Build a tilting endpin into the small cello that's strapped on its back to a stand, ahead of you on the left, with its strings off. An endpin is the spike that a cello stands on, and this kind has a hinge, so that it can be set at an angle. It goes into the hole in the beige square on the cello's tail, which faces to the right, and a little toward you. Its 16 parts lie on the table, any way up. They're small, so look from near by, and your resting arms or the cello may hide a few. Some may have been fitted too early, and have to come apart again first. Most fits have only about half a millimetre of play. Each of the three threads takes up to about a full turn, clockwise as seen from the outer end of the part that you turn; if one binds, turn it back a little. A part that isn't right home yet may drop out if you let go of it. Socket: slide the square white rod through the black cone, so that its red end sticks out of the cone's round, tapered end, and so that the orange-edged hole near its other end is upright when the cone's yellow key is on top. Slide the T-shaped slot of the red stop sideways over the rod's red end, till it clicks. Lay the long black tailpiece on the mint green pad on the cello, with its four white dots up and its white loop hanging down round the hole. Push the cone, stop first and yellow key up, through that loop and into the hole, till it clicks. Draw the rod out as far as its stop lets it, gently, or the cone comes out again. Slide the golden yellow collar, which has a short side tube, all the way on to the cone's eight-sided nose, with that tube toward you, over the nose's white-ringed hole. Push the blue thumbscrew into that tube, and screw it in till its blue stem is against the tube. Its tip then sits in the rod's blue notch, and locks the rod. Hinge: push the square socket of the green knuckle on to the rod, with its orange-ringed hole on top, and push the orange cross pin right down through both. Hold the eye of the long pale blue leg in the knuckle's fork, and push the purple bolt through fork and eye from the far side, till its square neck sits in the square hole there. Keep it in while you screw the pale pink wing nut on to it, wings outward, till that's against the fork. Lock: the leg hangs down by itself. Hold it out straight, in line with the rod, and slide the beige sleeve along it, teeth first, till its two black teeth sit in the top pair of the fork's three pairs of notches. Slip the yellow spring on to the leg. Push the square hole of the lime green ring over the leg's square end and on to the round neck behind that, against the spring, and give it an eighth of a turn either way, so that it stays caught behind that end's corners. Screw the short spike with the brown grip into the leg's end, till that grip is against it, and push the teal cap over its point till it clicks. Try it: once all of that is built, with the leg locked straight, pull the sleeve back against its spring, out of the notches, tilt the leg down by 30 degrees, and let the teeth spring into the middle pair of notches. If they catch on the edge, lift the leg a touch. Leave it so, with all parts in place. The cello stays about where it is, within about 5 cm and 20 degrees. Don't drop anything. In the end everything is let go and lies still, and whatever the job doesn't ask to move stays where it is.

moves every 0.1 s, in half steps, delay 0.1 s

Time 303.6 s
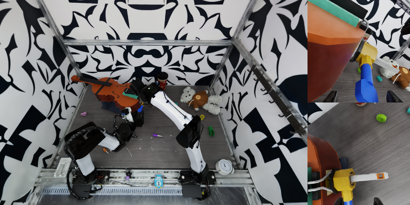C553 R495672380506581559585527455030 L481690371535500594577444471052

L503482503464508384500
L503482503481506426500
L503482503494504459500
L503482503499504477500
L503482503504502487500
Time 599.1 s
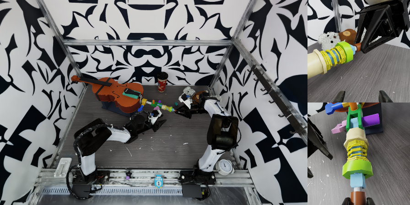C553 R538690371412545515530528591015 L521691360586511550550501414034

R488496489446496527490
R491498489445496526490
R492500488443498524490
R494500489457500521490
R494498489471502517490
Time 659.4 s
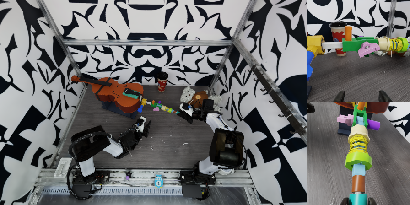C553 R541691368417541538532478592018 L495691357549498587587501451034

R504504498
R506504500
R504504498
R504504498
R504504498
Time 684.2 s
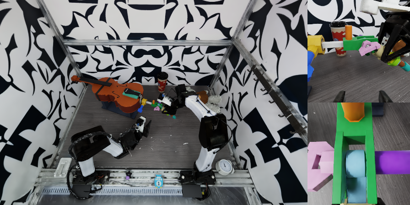C553 R519696376440578517532504595034 L495691357549498587587501451034

R497496503
R497496503
hold
R504502501
R504502501
R504502501
R504502501
R504502501
hold
R501502499500500500524
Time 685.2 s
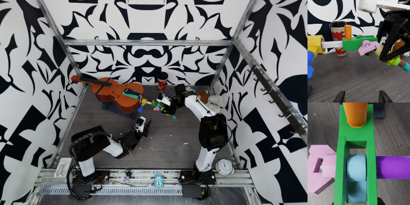C553 R518696376440578517531504595034 L495691357549498587587501451034

R501502499500500500524
R503504497499500499514
R502506491
R504506490
R502506491
R502506491
R504506493
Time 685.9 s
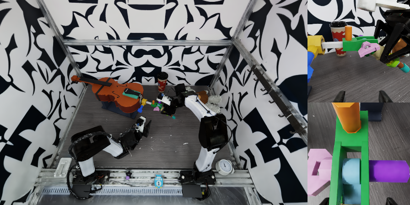C553 R518695377439577518531502595057 L495691357549498587587501451034

R512484492
R521460492
R528438493
R528422496
R539432484
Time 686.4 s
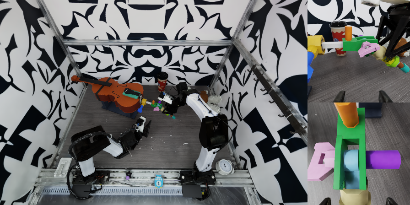C553 R521692377441579517533505594057 L495691357549498587587501451034

R545446474
R548458468
R541464472
R530468476
R523472478
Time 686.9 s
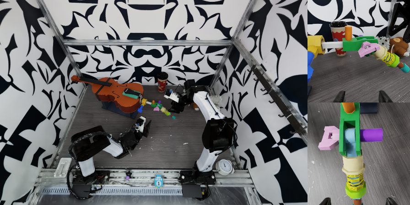C553 R530685374441579517534505594057 L495691357549498587587501451034

R519474482
R518474484
R516476485
R515476486504498501500
R513476485
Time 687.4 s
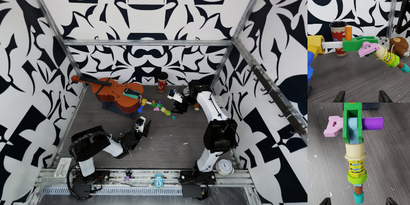C553 R534684373441579516533506594057 L495691357549498587587501451034

R509476487
R507476490506498503500
R502478491506498503500
R500480494506498503500
R498480493506498503500
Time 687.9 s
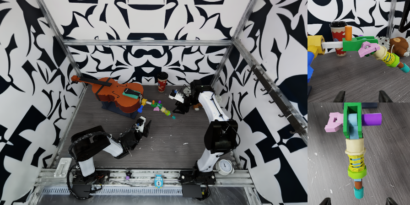C553 R536683372441579516533505594057 L495691357549498587587501451034

R498480493506498503500
R500482494
R500490497
hold
hold
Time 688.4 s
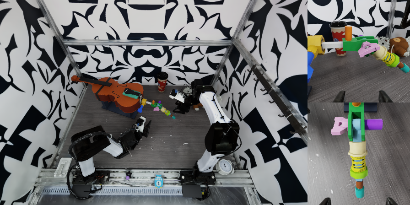C553 R536681371440578518532503595057 L495691357549498587587501451034

hold
hold
hold
hold
hold
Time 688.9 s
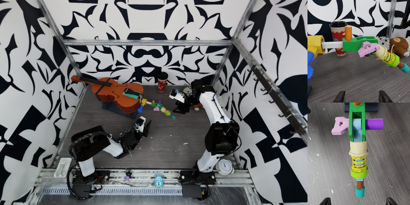C553 R536681371440578518532504595057 L495691357549498587587501451034

hold
hold
hold
hold
hold
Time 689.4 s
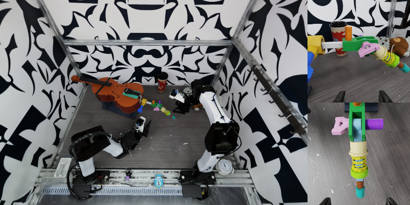C553 R536681371440578518532504595057 L495691357549498587587501451034

hold
hold
hold
hold
hold
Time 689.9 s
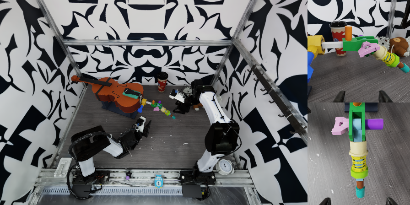C553 R536681371440578518532504595057 L495691357549498587587501451035

done
